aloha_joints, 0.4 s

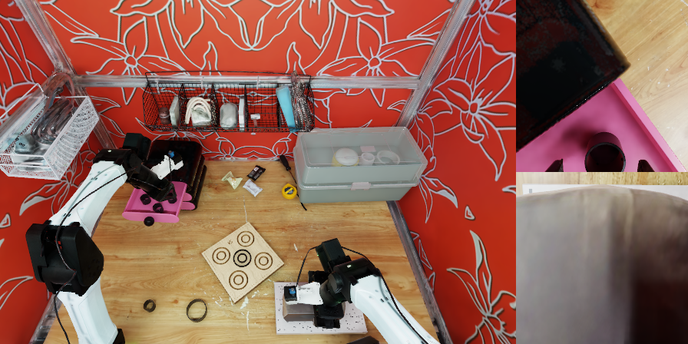R joints 19 63 36 -58 -14 -73, 144 -214 69, 0 26 -97, 100 3 1, 92. L joints -3 113 106 -64 14 33, 447 239 180, 31 -26 -92, -63 -78 1, 46. Camera -74 -65 877, 66 2 -75, 2 -100 -1
[-0.053, 1.965, 1.855, -1.123, 0.242, 0.578, 0.49, 0.328, 1.092, 0.625, -1.017, -0.249, -1.276, 0.99]

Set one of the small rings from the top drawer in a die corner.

[-0.052, 1.950, 1.806, -1.085, 0.244, 0.582, 0.49, 0.328, 1.092, 0.625, -1.017, -0.249, -1.276, 1.00]
